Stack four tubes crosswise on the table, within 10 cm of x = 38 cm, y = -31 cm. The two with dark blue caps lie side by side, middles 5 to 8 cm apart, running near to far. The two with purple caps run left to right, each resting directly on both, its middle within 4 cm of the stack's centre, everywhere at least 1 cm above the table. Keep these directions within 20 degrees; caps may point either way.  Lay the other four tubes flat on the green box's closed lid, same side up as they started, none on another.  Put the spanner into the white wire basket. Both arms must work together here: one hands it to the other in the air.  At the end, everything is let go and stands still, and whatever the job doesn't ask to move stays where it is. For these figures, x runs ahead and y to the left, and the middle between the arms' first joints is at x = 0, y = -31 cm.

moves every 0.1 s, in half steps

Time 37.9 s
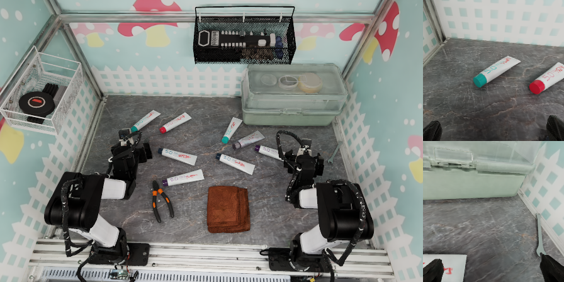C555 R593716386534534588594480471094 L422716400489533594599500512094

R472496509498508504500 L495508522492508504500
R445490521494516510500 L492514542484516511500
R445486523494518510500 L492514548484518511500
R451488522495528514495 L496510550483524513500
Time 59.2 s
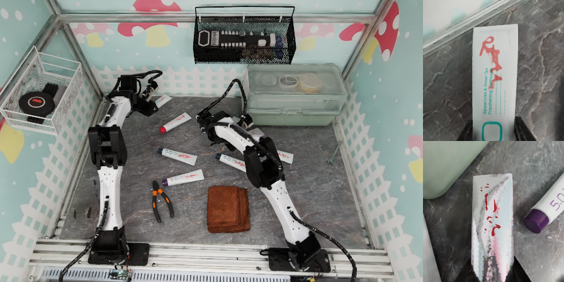C555 R534729409558572537554501416032 L433732456533582547582500443031

R528414503520496495490 L529444477500500502490
R544390502524494495490 L544436462
R549366510532492497490 L556426453504500502490
R553360520536490496490 L566428451508500504490
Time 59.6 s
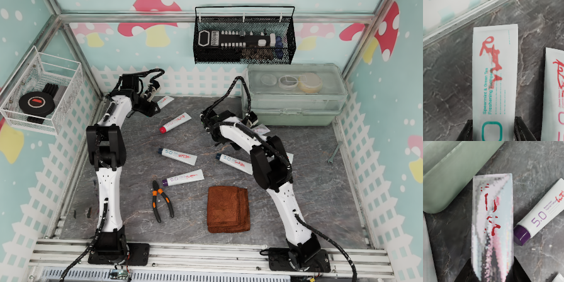C555 R540719408559568543556504417032 L438726450534583545582498442031

R545392520530492497490 L551444468510500504490
R547412518524490495490 L545462472510498504490
R551422514522490493490 L543476470510496504490
R560416509524488493490 L548482458508494504490
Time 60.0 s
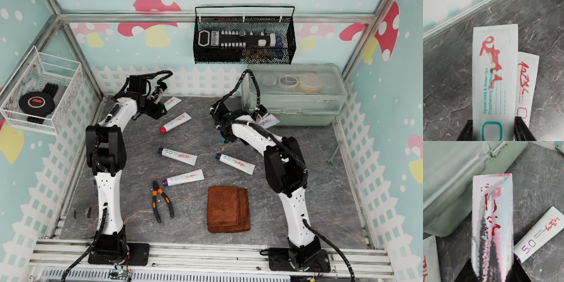C555 R548710408560562550560507420032 L446723442534582545581499441031

R551414514524490495490 L541476470510494504490
R551406518528488495490 L549468474514496503490
R553408520528486495490 L549468474516494503490
R565412513526484493490 L550476462514494503490
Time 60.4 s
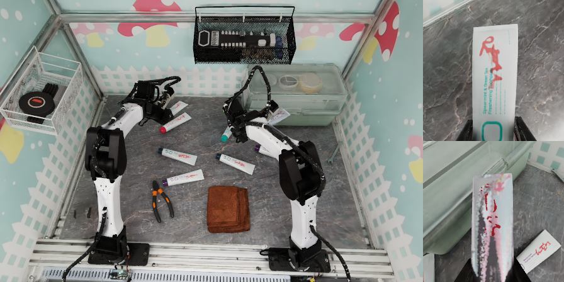C555 R557701408560556557564510424032 L454722435534582547581500441031

R553420518524486495490 L543478472514494503490
R553414524526484495490 L545478476514494503490
R553416526524480495490 L547480476514492503490
R561416523522478493490 L553484468514492503490
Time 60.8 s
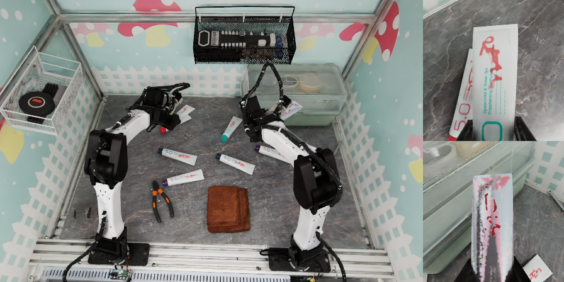C555 R569694409560550563568509428032 L462722429533581549581502441031

R549424522522480497490 L545482474512492503490
R545422530522476499490 L549480478512492501490
R544426534520470499490 L549480482512490501490
R552426538518466497490 L555486473512488501490
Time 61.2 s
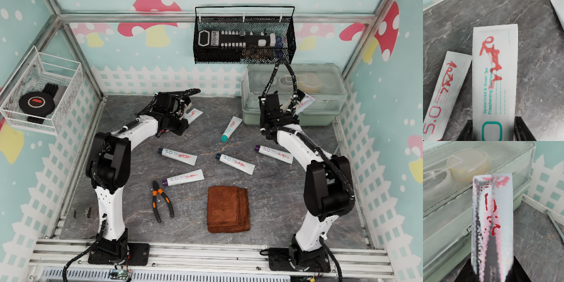C555 R580688411557547567573508432032 L471722424533580550581504442031

R542430532520470499490 L545486478512490501490
R540426538520468499490 L549486480510490502490
R538428542518462497490 L549484486510488502490
R546426548518458497490 L557486483512486501490
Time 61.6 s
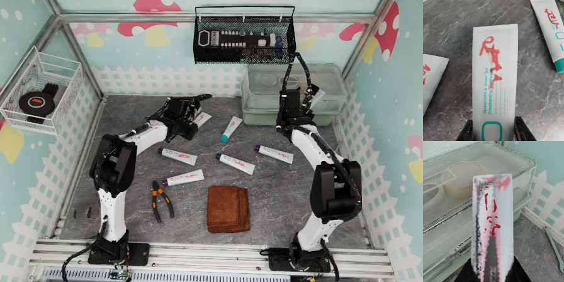C555 R591685415552547571579505439032 L481723419532580551582504443031

R536426542520464497490 L545488486510488502490
R534420548522462497490 L551492486508488502490
R533416559522458497490 L550498490506486502490
R539410568522454497490 L560500489506484502490
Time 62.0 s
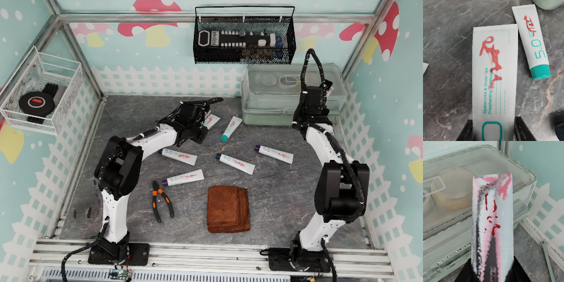C555 R602683419545548575585503448032 L491721415532579553583504444031

R533420565522460497490 L550502498506486502490
R531442567516458497490 L556512497504486504490
R527456571510454496490 L554522497500482504490
R534456579508450496490 L562526497500482506490
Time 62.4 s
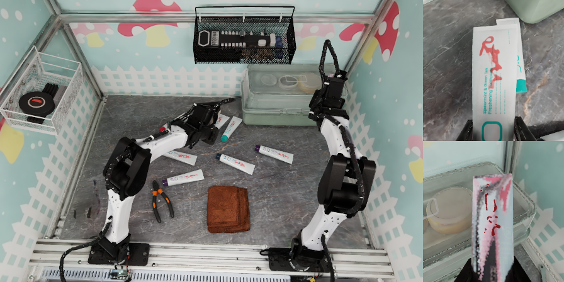C555 R613679426535548580591503459032 L502721414531577555585504447031

R527458563510458496490 L548524496498484506490
R525464559508456498490 L548528492498484506490
R521470565506454498490 L546532494496482506490
R528472577506450498490 L556536495496480506490
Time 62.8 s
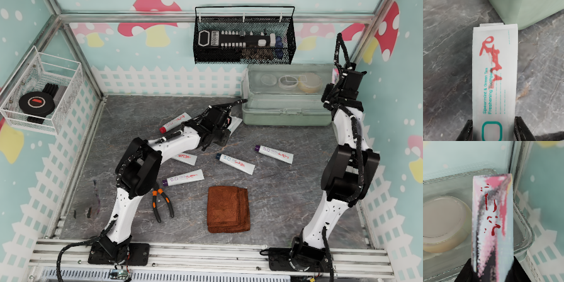C555 R622679435525551582596501470032 L512722413530578555587502450031

R519476561506458498490 L544536494496482506490
R511490554504458500490 L546546490494482508490
R503498556502458500490 L546554490492480508490
R501496562504458500490 L548556496494480508490
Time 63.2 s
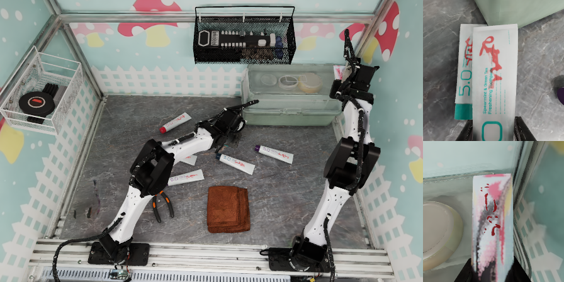C555 R629682443515555582598500483032 L523726412528579554589500455031

R497506558506466502490 L544572492492480508490
R492516550508472502490 L536582490492480510490
R486512535510478502490 L520584495494482510490
R483516525510482502490 L506580498496484510490
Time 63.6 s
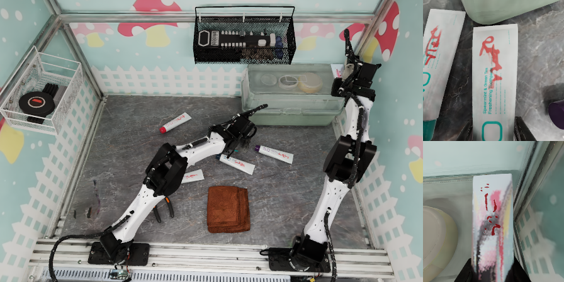C555 R631685449509556583599499489032 L531736410525582552591498460031

R483526519510484502490 L494568498498488510490
R483536519510484504490 L492554502502490508490
R483536515506486504490 L494534504506492508490
R480538511502486506490 L494528504506494508490
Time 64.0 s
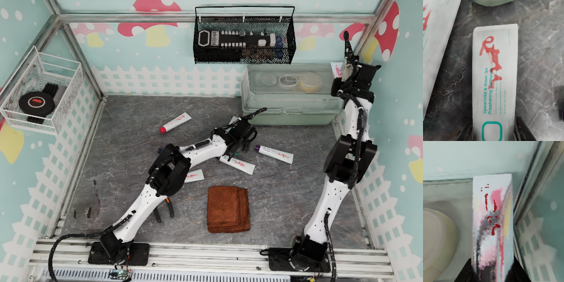C555 R631685450509552585600498490032 L531740410523583551592498462031

R480538509500486506530 L492528502504494508523
R482540507498488506530 L492530502504494508523
R480534507498486506520 L492530500504494510516
R478536505496486506500 L490532500502494510500
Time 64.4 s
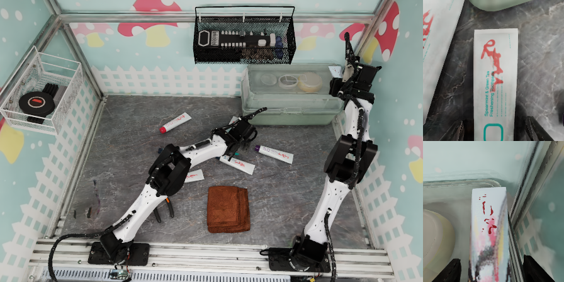C555 R632685450509550586600498490061 L531741411523582553593498463053

R480534503496488506500 L490530496500496510500
R482534503494490506500 L492524494500498508500
R484534501492492504500 L492524494498498506500
R486532499492494504500 L492524494498500506500
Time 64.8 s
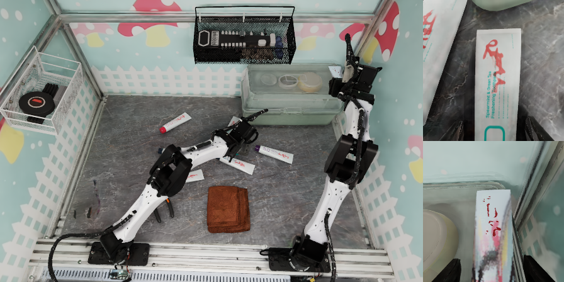C555 R632685451506548587600499494061 L531741411521581555593501464053

R486486491498496502500 L496480496500500500500
R485440485504498500500 L498436498502500496500
R485404477510498496500 L498402496504500492500
R483370471516500493500 L498368494508500490500
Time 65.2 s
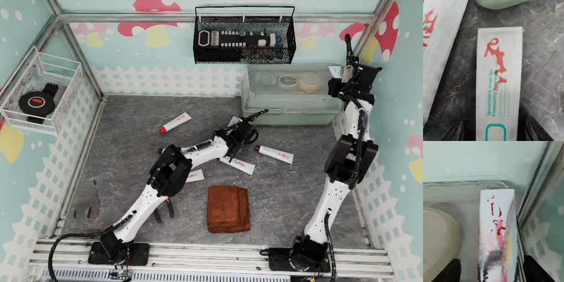C555 R630685450504550587600500496061 L530741411520581555593502464053

R485372473516500493500 L500370496508500490500
R491376480520502491500 L506378502509502488500
R497376488524504489500 L508400504509502488500
R500374490526504489500 L508420502508502490500
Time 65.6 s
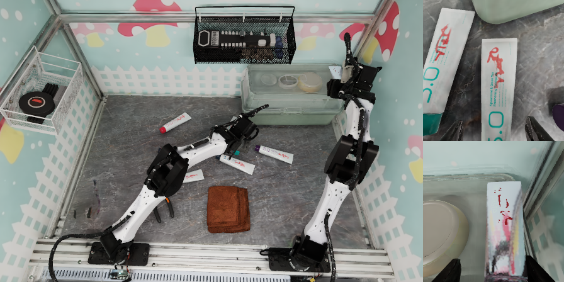C555 R629685449502553585600501497061 L530734411520581555593501464053

R500374490526504489500 L506426502508502490500
R502374492526504489500 L506424502508502490500
R502378494526504489500 L508428504508502490500
R506388496526504489500 L508442502506502492500
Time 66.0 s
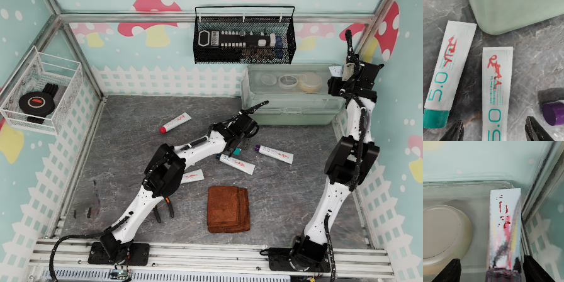C555 R628679447503550586600500497061 L530727411523579557593499464053

R508412500522504491500 L506470502504502496500
R508446504516504493500 L504496500
R508482506508502498500 L502510498
R506508506 L502510498
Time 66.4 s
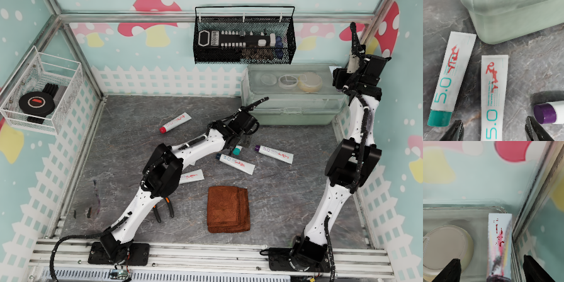C555 R628668447505542591600496496061 L531723411524578558593498464053

R504516504 L500510498
R504516504 L500510498
R504516504 L500510500
R504516502 L500510500
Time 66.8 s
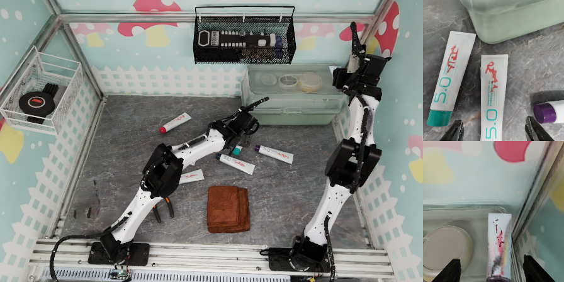C555 R628668447505542591600496496061 L531723411524578558593498464053

R504516504 L500510500
R502516504 L500510500
R502516504 L500508500
R500516504 L500508500
R500514504 L500508500
R500512502 L500508500
R500506500 L500508500
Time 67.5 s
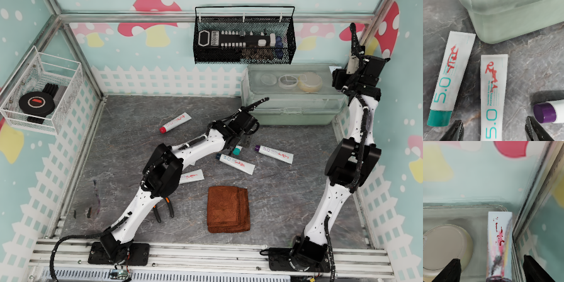C555 R628669448505543590600497496061 L531723411524578558593498464053

L500508500
L500508500
L500508500
R475486489500502500500 L486494503
R451470480502502502500 L472482507500502502500
R441460473 L464474510
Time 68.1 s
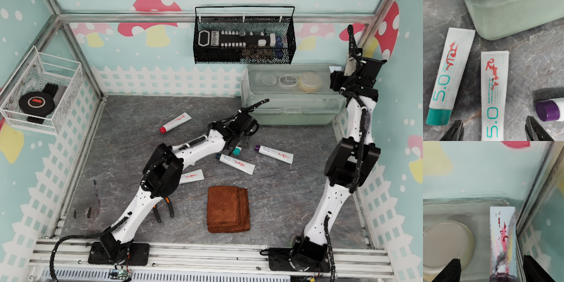C555 R626673447505545589600498495061 L530726410523579557593499463053

R422446464508504500500 L455460512502504500500
R418436456514506495500 L443440521504504498500
R416446450514508495500 L437428525506504496500
R440450465516506495500 L453424526510504492500
